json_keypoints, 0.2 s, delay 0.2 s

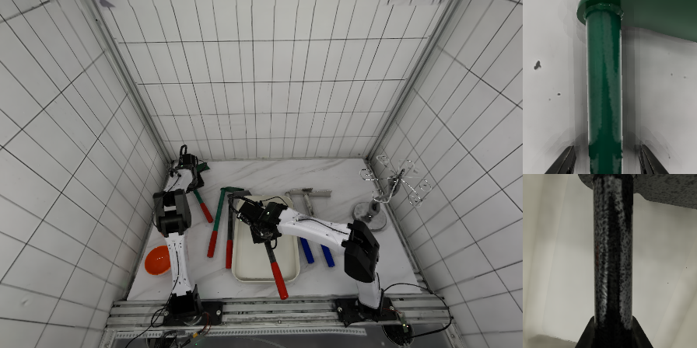R 241 48 110, 25 5 -97, 24 -97 1, 21. L 554 407 14, 36 21 -91, 50 -86 0, 50. Camera -106 59 896, 64 -1 -77, -2 -100 -1
{"right": {"points": [211.0, 42.0, 226.6, 235.7, 68.0, 110.3, 245.6, 27.9, 110.7]}, "left": {"points": [510.8, 381.3, 123.1, 571.7, 376.8, 14.0, 536.3, 437.3, 14.3]}}

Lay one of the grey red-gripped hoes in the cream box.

{"right": {"points": [214.4, 46.7, 182.5, 239.5, 64.0, 66.0, 243.4, 44.4, 65.7]}, "left": {"points": [509.5, 381.3, 120.8, 568.8, 376.8, 10.9, 533.5, 437.0, 11.5]}}
